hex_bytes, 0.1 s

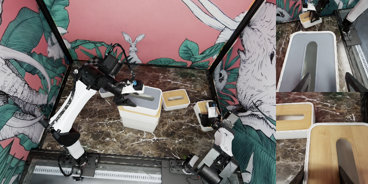R 429 872 361, -12 67 73, 99 3 13, 47. L 2 609 324, 72 68 -11, -19 4 -98, 60. Camera 988, 2 86 51, 100 -3 0

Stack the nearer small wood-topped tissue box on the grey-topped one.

8757987A28287FF7E9FCE7DD7CE7AF84C8457AA5C9
